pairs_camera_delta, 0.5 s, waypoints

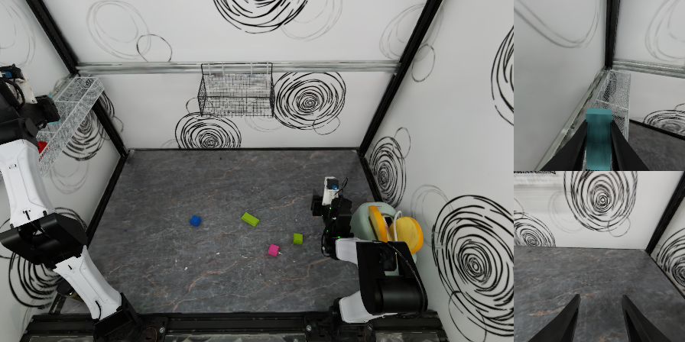R 237 76 908, -2 -58 81, 100 -1 1, 56. L -621 -198 738, -30 -51 81, 95 -23 20, 31. Camera 881, 1 -64 -77

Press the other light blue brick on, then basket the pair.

R: grip=-1 | L: position x=-3 y=+9 z=+30 rotation rx=-2.7 ry=+1.4 rz=-0.3 grip=-31
